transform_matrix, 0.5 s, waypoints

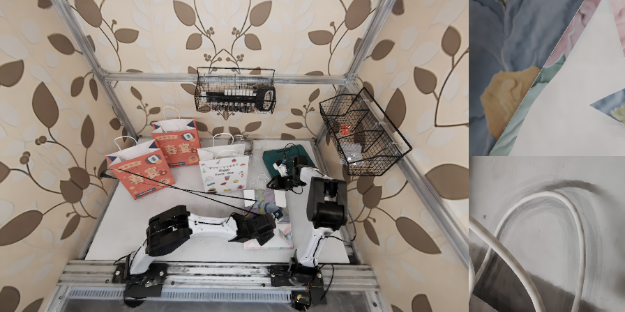R 379 -241 49, 22 62 -75, 25 -78 -57, 27. L 171 -205 33, 31 -52 -79, -85 -52 0, 0. Camera -118 -60 891, 63 0 -77, 1 -100 0
right matrix: 0.944 0.247 0.218 0.379 0.061 -0.781 0.621 -0.241 0.324 -0.573 -0.753 0.049; gripper: 0.027
left matrix: 0.415 -0.854 0.313 0.171 -0.677 -0.520 -0.522 -0.205 0.608 0.005 -0.794 0.033; gripper: 0.000

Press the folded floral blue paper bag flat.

right matrix: 0.929 0.277 0.245 0.374 0.065 -0.775 0.628 -0.261 0.364 -0.568 -0.738 0.094; gripper: 0.028
left matrix: 0.415 -0.854 0.313 0.161 -0.677 -0.520 -0.522 -0.191 0.608 0.005 -0.794 0.063
